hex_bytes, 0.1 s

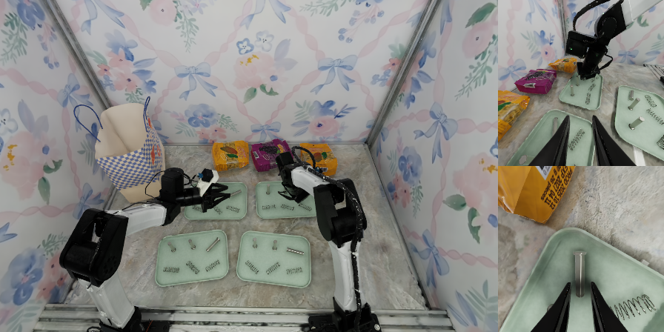R 175 858 573, 29 91 31, 54 11 -84, 28. L -105 727 497, 92 25 31, 32 -2 -95, 31. Camera 878, -3 76 64, 100 3 0

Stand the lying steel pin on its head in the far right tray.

800800800800800800B39800800800800800800A96
